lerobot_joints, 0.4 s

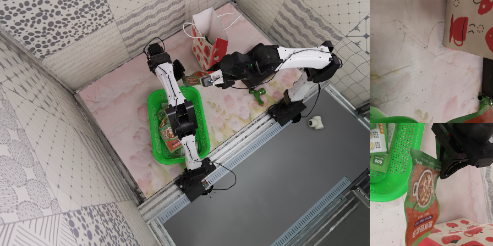R joints 60 97 104 -59 24 -31, 274 37 293, 62 29 -73, 79 -22 58, 40. L joints -17 122 116 -72 34 -14, 410 85 165, -2 -60 -80, -9 -79 60, 3. Camera -15 389 1033, 24 -19 -95, -59 -81 1
{"right_j1.pos": 60.1, "right_j2.pos": 96.9, "right_j3.pos": 103.7, "right_j4.pos": -58.7, "right_j5.pos": 23.8, "right_j6.pos": -30.8, "right_grip.pos": 44, "left_j1.pos": -16.6, "left_j2.pos": 122.3, "left_j3.pos": 116.0, "left_j4.pos": -72.3, "left_j5.pos": 34.4, "left_j6.pos": -14.1, "left_grip.pos": 4}

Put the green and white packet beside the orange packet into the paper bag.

{"right_j1.pos": 59.3, "right_j2.pos": 99.9, "right_j3.pos": 94.9, "right_j4.pos": -44.9, "right_j5.pos": 27.3, "right_j6.pos": -39.2, "right_grip.pos": 44, "left_j1.pos": -14.0, "left_j2.pos": 123.5, "left_j3.pos": 116.8, "left_j4.pos": -74.0, "left_j5.pos": 41.5, "left_j6.pos": -22.9, "left_grip.pos": 0}
